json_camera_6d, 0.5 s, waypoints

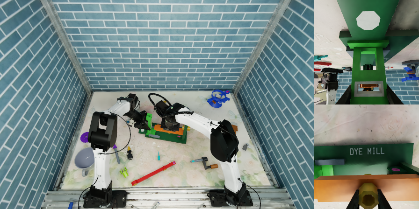R 77 141 927, 4 41 91, 98 15 -12, 26. L -46 130 952, 68 55 48, 19 -76 62, 46. Camera 903, 1 -64 -77
{"right": {"position": [0.077, 0.141, 0.927], "rotation": [0.187, -0.899, 0.395, 0.981, 0.153, -0.116], "gripper": 0.026}, "left": {"position": [-0.046, 0.130, 0.952], "rotation": [-0.709, 0.331, 0.623, 0.186, -0.764, 0.617], "gripper": 0.046}}

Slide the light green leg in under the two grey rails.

{"right": {"position": [0.075, 0.142, 0.927], "rotation": [0.185, -0.898, 0.399, 0.982, 0.152, -0.114], "gripper": 0.012}, "left": {"position": [-0.032, 0.132, 0.951], "rotation": [-0.709, 0.338, 0.619, 0.182, -0.760, 0.624], "gripper": 0.042}}
